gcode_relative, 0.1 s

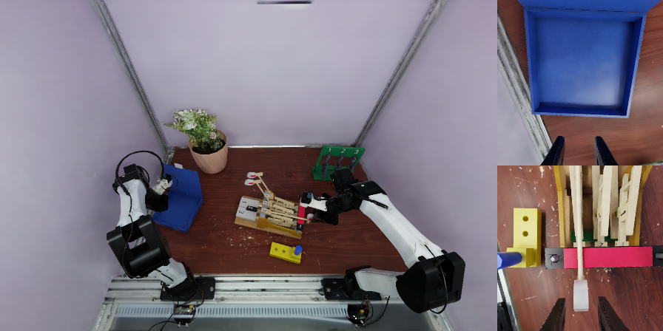R 224 -179 161, 10 45 -89, 97 -25 -2, 28. L 276 437 142, 19 -6 -98, -30 -96 0, 24. Camera -123 67 884, 64 1 -77, 0 -100 -1

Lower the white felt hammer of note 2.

T1 G91 G1 X9.7 Y13.6 Z19.1 A1.0 B-1.8 C0.3 S27.6
